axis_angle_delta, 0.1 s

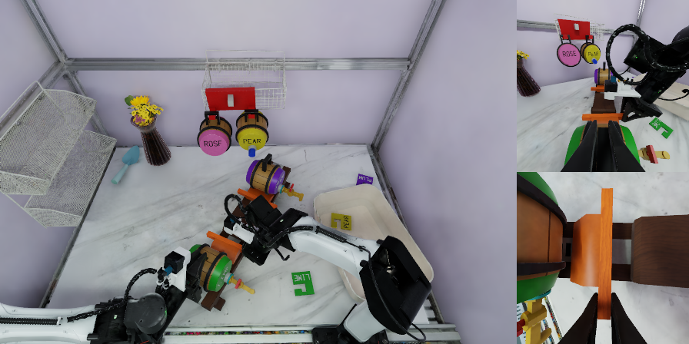R 222 -29 98, 12 45 -89, 88 -46 -11, 14. L 159 85 216, 89 -45 -10, -45 -89 2, 14. Camera -126 -55 884, 64 -1 -77, -2 -100 0

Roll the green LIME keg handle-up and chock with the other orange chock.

right position: -0.2 0.5 -0.3; rotation: 0.44 -0.80 -0.41 2.2; gripper: 0.0
left position: -0.1 -0.1 -0.7; rotation: 0.94 0.22 -0.26 2.0; gripper: 1.3
